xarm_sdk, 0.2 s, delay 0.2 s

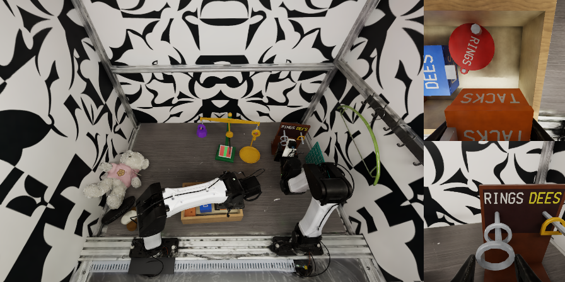R 444 -326 150, 98 -18 -2, -18 -98 1, 40. L 147 -9 137, 19 0 -98, 4 -100 1, 66. Camera -123 63 903, 62 -1 -78, -1 -100 0
right.set_servo_cartesian([444.0, -325.8, 149.7, 163.8, -88.8, 5.7])
right.set_gripper_position(384)
left.set_servo_cartesian([147.0, -8.6, 136.7, 179.5, -11.1, 2.6])
left.set_gripper_position(632)

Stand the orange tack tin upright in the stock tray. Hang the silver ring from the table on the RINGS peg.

right.set_servo_cartesian([444.5, -327.8, 158.4, 16.2, -89.7, 152.8])
right.set_gripper_position(319)
left.set_servo_cartesian([147.0, -8.8, 137.0, 179.5, -11.1, 2.6])
left.set_gripper_position(527)
